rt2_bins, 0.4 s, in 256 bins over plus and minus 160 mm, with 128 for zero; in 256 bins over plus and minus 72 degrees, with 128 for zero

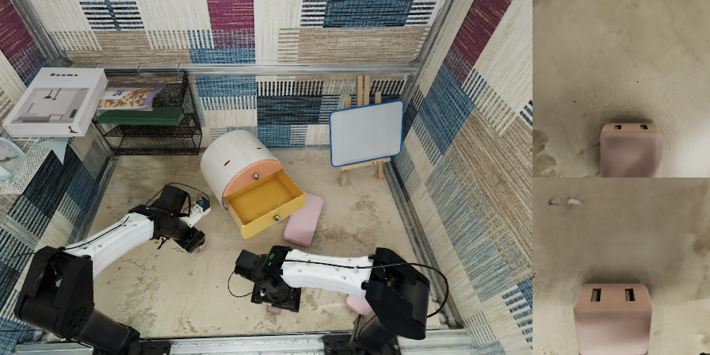R 119 -82 51, -1 -2 -100, -23 -97 3, 79. L 321 171 69, 29 -24 -93, -66 -75 -2, 69. Camera -112 -45 889, 63 -2 -78, -3 -100 0

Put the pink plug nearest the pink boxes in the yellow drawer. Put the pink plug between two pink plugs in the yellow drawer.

0 124 121 108 125 130 128 27 126 126 108 129 131 127 56
